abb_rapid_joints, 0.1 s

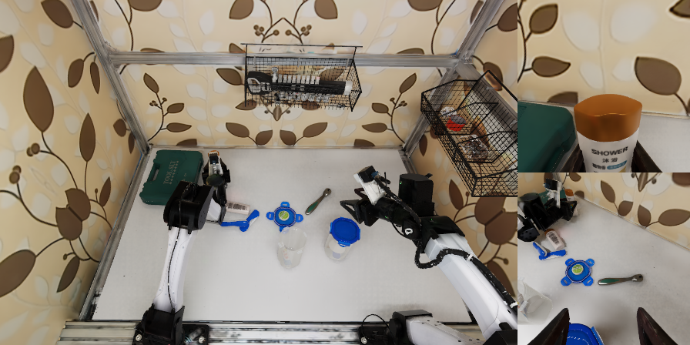R joints 5 63 48 -22 -29 -20, 320 -193 230, 66 55 -51, 64 -77 1, 61. L joints -12 148 75 72 -23 2, 602 246 65, 98 18 0, 18 -98 -1, 40. Camera -134 67 885, 64 1 -77, 1 -100 0
T_ROB_R: MoveAbsJ [5.0,63.1,48.0,-21.8,-28.8,-20.3], vmax, fine, tool0;
T_ROB_R: g_MoveTo 60.8;
T_ROB_L: MoveAbsJ [-11.7,148.0,75.4,72.2,-22.6,2.0], vmax, fine, tool0;
T_ROB_L: g_MoveTo 39.5;

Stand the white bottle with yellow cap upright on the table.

T_ROB_R: g_MoveTo 60.4;
T_ROB_L: MoveAbsJ [-11.5,148.2,75.5,71.8,-22.4,2.4], vmax, fine, tool0;
T_ROB_L: g_MoveTo 28.6;
